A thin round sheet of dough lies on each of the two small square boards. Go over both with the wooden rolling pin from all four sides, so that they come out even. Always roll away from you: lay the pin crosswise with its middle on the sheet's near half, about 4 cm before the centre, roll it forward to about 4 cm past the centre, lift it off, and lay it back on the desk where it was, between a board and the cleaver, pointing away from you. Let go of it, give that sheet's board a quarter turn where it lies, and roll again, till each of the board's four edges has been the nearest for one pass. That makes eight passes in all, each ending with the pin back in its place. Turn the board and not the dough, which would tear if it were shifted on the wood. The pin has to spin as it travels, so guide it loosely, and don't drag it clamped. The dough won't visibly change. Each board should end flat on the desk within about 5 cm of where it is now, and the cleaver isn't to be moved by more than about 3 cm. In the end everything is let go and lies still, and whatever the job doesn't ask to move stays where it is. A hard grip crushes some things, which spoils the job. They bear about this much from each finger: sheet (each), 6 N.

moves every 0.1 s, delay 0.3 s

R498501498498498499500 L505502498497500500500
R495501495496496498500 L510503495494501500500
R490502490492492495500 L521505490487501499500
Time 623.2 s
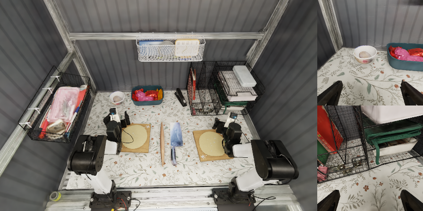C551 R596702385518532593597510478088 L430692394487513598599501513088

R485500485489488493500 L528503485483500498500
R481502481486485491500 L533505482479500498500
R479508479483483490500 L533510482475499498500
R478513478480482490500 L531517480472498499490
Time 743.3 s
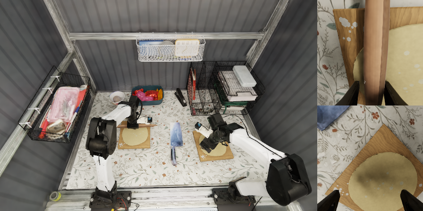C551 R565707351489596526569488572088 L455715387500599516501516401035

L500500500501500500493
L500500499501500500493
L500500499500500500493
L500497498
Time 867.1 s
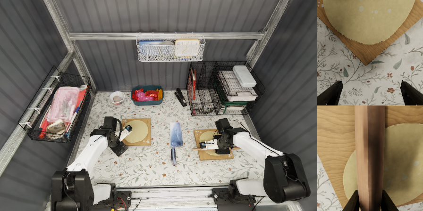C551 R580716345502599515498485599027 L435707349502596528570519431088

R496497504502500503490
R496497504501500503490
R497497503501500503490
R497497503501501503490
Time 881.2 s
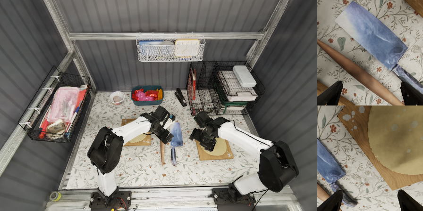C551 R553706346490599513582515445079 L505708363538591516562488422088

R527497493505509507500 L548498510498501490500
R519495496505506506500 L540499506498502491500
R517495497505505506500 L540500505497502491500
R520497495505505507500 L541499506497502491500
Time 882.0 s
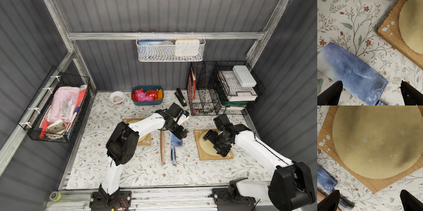C551 R569705342487597519567523429087 L528708369550586513557479420088

R526503492505506506500 L548501508497502490500
R518501494505504505500 L538502503496502492500
R515503496505502505500 L534505499496502493500
R513505496505501505500 L533504501496502494500
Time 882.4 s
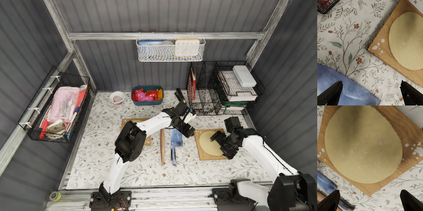C551 R578705340486596522559526423087 L540708372556582511553474419088

R515507496506502505500 L534504503496502494500
R513505499507502504500 L530506500496502495500
R509502502508500503500 L523508497495502496500
R505500504508499503500 L517507496496502497500
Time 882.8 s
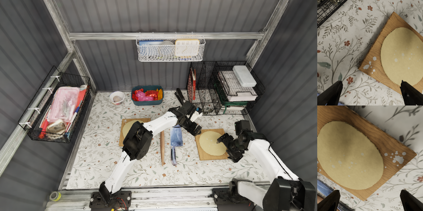C551 R585708338485596523551528418087 L551708374561578509550470419088

R504500504507498502500 L515506497496501497500
R503500504507498502500 L514506497497501497500
R504500504507499502500 L514505497497502497500
R503501503507499502500 L515506496497502497500
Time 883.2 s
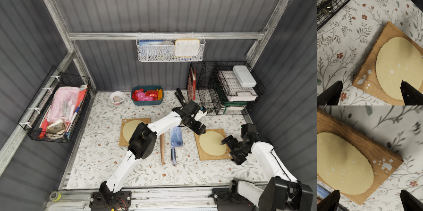C551 R589709336485596525547529416087 L557709376564576508548468419088

R503501504506499502500 L515507497497502497500
R503501504506499502500 L514507496497502498500
R502499505507499502500 L511507496497501498500
R500499504506498502500 L507506495497501499500
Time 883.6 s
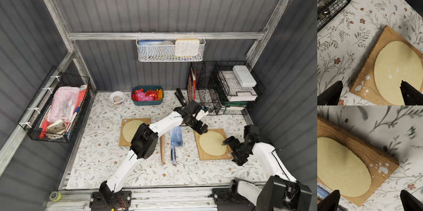C551 R591710336484595526545530416087 L560709376566575507547466419088

R498499504506498501500 L505506494497501499500
R497499504505498501500 L505506495497501499500
R497499504505498501500 L505506495497501499500
R497498504505498501500 L505505496498501499500
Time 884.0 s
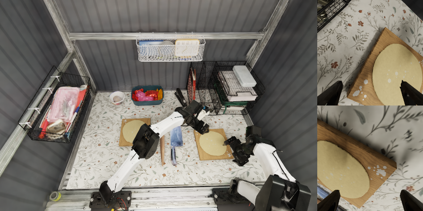C551 R592711336484595527544531416087 L562709376566575507547465419088

R498498504505498501500 L504505496
R499497504504498501500 L503503497
R499499503 L503501499
R500500501
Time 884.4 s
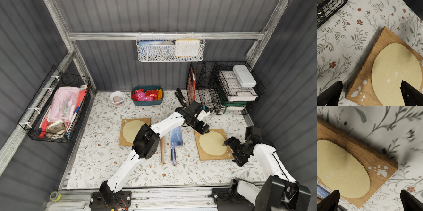C551 R592711336483594529544533417087 L563710376567574505547464419088

hold
hold
L500498502
L500497502
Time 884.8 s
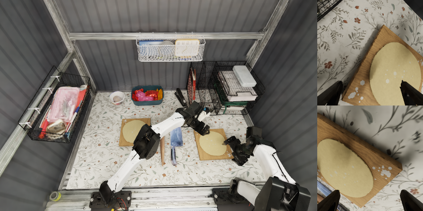C551 R592710337482593531545536418087 L563711375567575504546463419088

L500498502
L500498501
hold
hold
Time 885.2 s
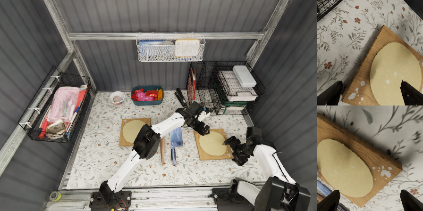C551 R592710337482593532545536419087 L564711375567574504546463419088

R500504500 L500503500
R500508500 L501507500
R500511501 L501511499
R500512502 L501516498501500500500
R501511504 L500520496
R501511505 L501519496
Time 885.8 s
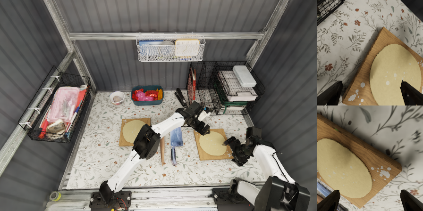C551 R592712337482593531545536418087 L564711376568573505546463419088

R501511506 L503513498502499500500
R501511506 L504512499
R501507505 L501513498
R501503509502501499500 L500509495500499502500
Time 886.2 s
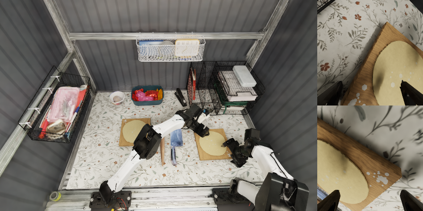C551 R592716336481594530545535418087 L564715375568573505545463419088

R501499512503501499500 L499508492498500502500
R502498514503501499500 L498508488496501503500
R502497515503501499500 L498508485495501504500
R501495517503500499500 L497508483494502504500
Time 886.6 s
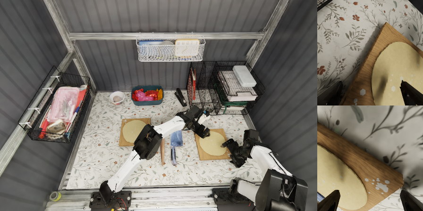C551 R592718337482593531545536418087 L566717374569572505545464418088

R501494517503500498500 L497508482494502504500
R504492518504500498500 L496508480493501506500
R506490519505500498500 L495509477492500508500
R508489521506499498500 L494509473492499510500
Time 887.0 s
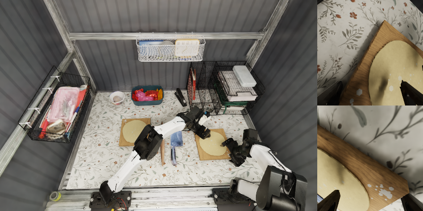C551 R592719339482593531545536418087 L566717373568573505545463418088

R509488523507497498500 L493510470491499511500
R509487525508496497500 L492510467490499512500
R510486528509496497500 L491510464489499512500
R510486528510495497500 L491510463488499513500
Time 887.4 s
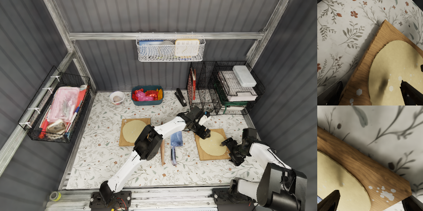C551 R592720339481594529545535418087 L566717373567574506547464419088

R510486529510495497500 L490510461488499512500
R509486529511495497500 L490509461487499512500
R508486529511495498500 L490510461487499511500
R509486529511495498500 L489509460486499511500
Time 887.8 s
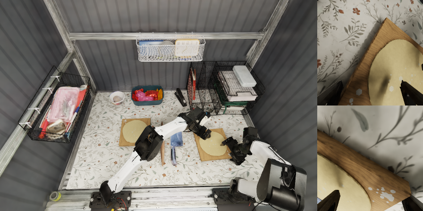C551 R593720340481594527547533418087 L565718372563577508551466421088

R509485530511495498500 L489508459486499511500
R508485530511494498500 L489508458486499511500
R507486530511494498500 L489508458486499510500
R506486530511494499500 L490508458486499510500
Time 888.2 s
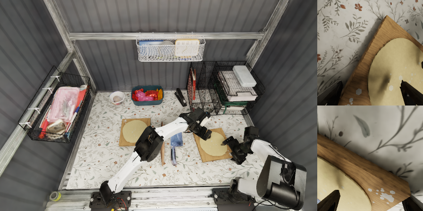C551 R595720341480594527549533419087 L565718370561579509555466424088

R506486530511494499500 L490509457486499510500
R506486530511494499500 L491509457486500510500
R506487530511494500500 L491509456486500510500
R505487530511494500500 L491508456486500509500
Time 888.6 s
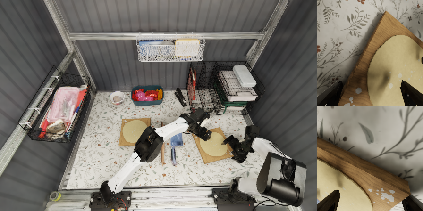C551 R596720342480594526551533421088 L563717369557581509560466428088

R505487530510494500500 L492508456486500509500
R504487530511494500500 L492508456486500508500
R503488530510494500500 L493508456486500508500
R503488529511494500500 L494507456487500507500
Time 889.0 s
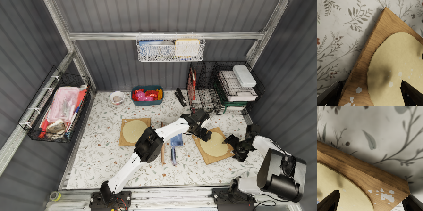C551 R597720344479594526554533422088 L563718367555583509564466431088

R503488529510495500500 L495507456487500507500
R503488529511495500500 L495506457487501507500
R502489529510495500500 L496506457487501506500
R502489528510494500500 L497505458488501505500
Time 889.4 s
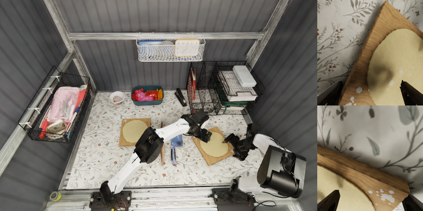C551 R598720345479594525556533424088 L561718365552585508567465435088

R501489528510494500500 L498504459488501505500
R501490528510494500500 L499502460489501504500
R500490527510494501500 L499500461489501504500
R500490527509494501500 L500499461489501503500
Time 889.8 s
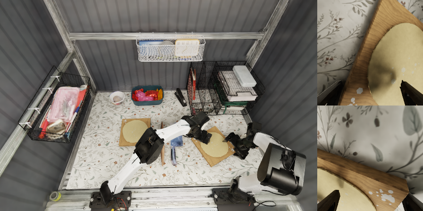C551 R600720347479594526558534426088 L560720362549587507571465438088

R499490528509494501500 L500499461489501503500
R499490528509495501500 L501498461490501503500
R498490528510494501500 L501498461490501503500
R497491527510494501500 L501498462490501502500
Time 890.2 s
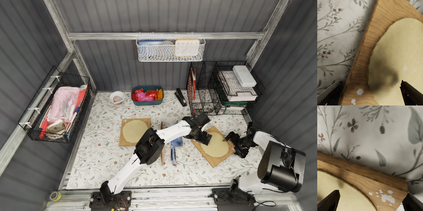C551 R600720349479594526561534428088 L560720360547588507573465442088

R496491527509494501500 L501498462490500502500
R496491527509494501500 L502498462490500502500
R495491527509494501500 L502498464491500502500
R494491526508493501500 L502498465491501502500
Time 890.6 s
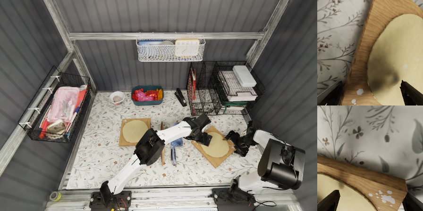C551 R601720351479594527563534430088 L559720358546589506576465445088

R493491526508493502500 L502499465491501501500
R494492522507494502500 L500498470492502501500
R494491518506495502500 L498497475493502502500
R495492515505495502500 L496497480494503502500
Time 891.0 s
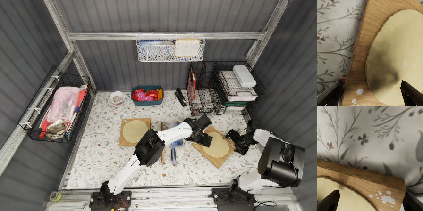C551 R602720353479594528565534432088 L559720356545589506578465448088

R496492513504496502500 L494497483494503502500
R497492512504496502500 L492496486495503503500
R498491511504497501500 L491496488495503503500
R499492509503497501500 L490496491495503503500
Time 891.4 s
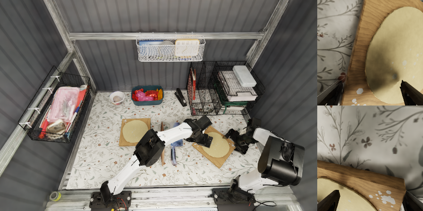C551 R602720354479594528566534433088 L559720355544589506578464449088

R500492509503498501500 L488495493496503503500
R501492508502498501500 L487495496497502503500
R500492507 L487495498498502503500
R500492507 L488495497498502503500
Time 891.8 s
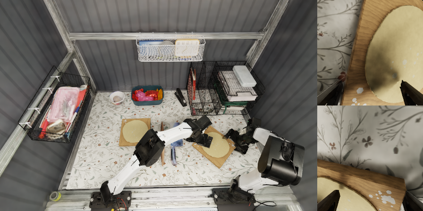C551 R602720354479594527567534434088 L559720355544590505578464449088

R500493507 L488495497498502503500
R500493507 L489495497498501504500
R500493507 L489495497498501504500
R500494507 L489495498498501504500
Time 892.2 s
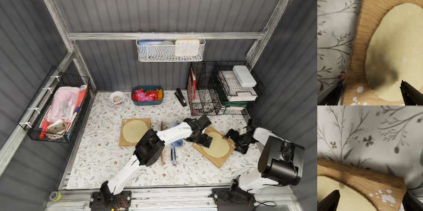C551 R602720354478594527568534435088 L559720355545589503577463448088

R500495506 L491495499
R500497505 L493495501
R500499504 L496495501
R500500503 L499495501
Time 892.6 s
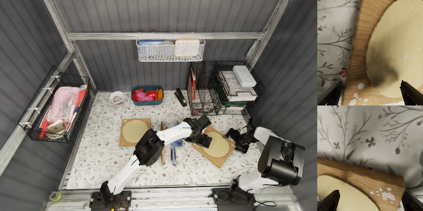C551 R602719354478594527568535436088 L557720354542591501578464448088

R500500502 L500495501
R500500502 L501495501
R500500502 L502495501
R500500502 L501495501
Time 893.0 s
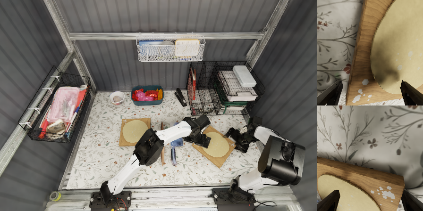C551 R602718355477593528568535436088 L556720354540591500578465448088

R500500502 L501495501
R500500502 L501496501
R500500502 L501496501
R500500502 L501496501
L501498501
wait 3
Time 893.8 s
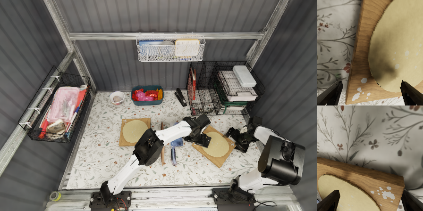C551 R602718355477593528568536436088 L556719354541591501578465448088

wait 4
R499501502 L503502497500500500500
R497501504501500500500 L506503495500501499500
R497501505 L508503492
R497501506501501501500 L509504491500501498500
R496502505 L509505489
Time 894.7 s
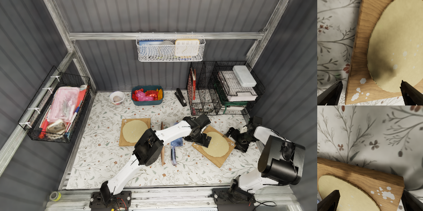C551 R602718356477593529568536437088 L556719354542591501578465448088

R495502507501500501500 L508506486
R494502508502499501500 L507506483497500500500
R493501510502498501500 L508506480496499499500
R493501512503497501500 L509505477495498499500
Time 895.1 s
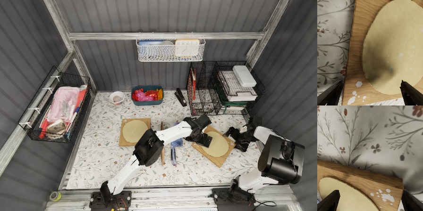C551 R603718357477593530568537437088 L558719354543590503577465447088

R492501513503497501500 L511505474494498499500
R491500512503496501500 L513505472494499499500
R490499511502496501500 L513504472494499498500
R489499510502496502500 L513504471493499498500
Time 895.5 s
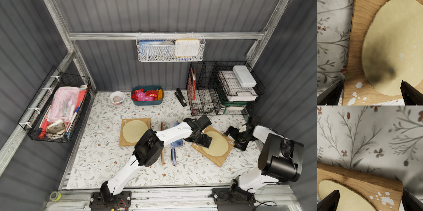C551 R603719359478592531569538438088 L557719354542590504579465449088

R489499508501496502500 L513503471493499497500
R489500506501496502500 L514502473494499497500
R488500505500496502500 L514502473494499497500
R488500504500496502500 L515501474494499497500
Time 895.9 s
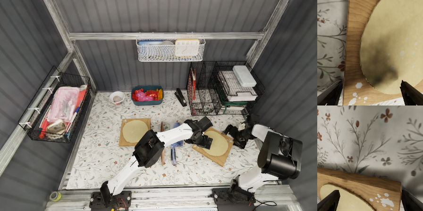C551 R603719362478592533571538441088 L557719352541591505581466453088

R488501503499496502500 L515501474494498496500
R487501502499496503500 L515500474494498496500
R487501502498496503500 L515500475494498496500
R487502501498495503500 L515500476495498496500
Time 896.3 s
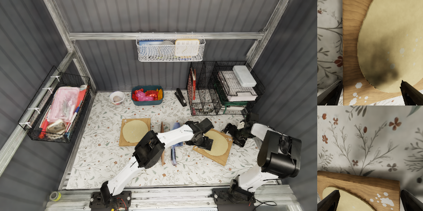C551 R602719365478591535573539443088 L558720350540592506584466457088

R486502501498495502500 L515500476495498496500
R485503500498495502500 L515499477495498496500
R485503499497496502500 L515499478496498496500
R485503499497496503500 L515498479496498495500
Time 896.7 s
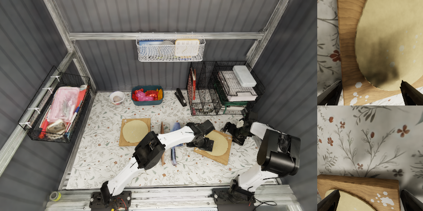C551 R602719367478591536574539446088 L558720347539592506585466461088

R485503498497496503500 L515498479497498495500
R485503498497496503500 L516498480497498495500
R485503498497496503500 L516498481497498495500
R485504498497496502500 L516497482498497495500
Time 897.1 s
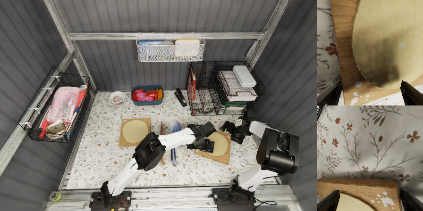C551 R601719370478590536576539449088 L559720345539592506587466465088

R484504497496496502500 L516497483498497495500
R484505497496496502500 L516497484498497494500
R485505497496496502500 L517496485499497494500
R485505496496496503500 L517496486499497494500
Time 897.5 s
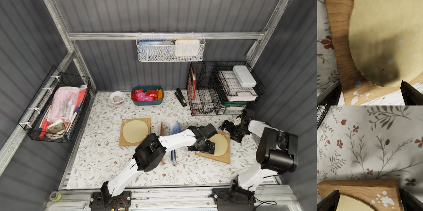C551 R600718371477590537578540452088 L559720343538592507588466468088

R484505496496496503500 L517497485500497494500
R484505496496496502500 L517497485500498494500
R483505496496496502500 L518496485500498494500
R483505496497496502500 L518496486500497494500
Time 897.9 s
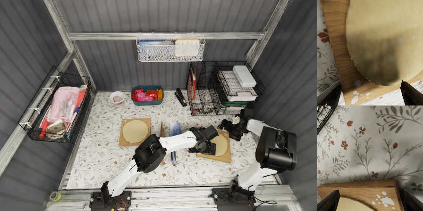C551 R598718373477590537580539454088 L560720341538592509590465472088

R483505495496496502500 L518496487501497493500
R483505495496496503500 L518495488502497493500
R483506495496496503500 L518495488502497493500
R483506494496496503500 L519495489502496493500
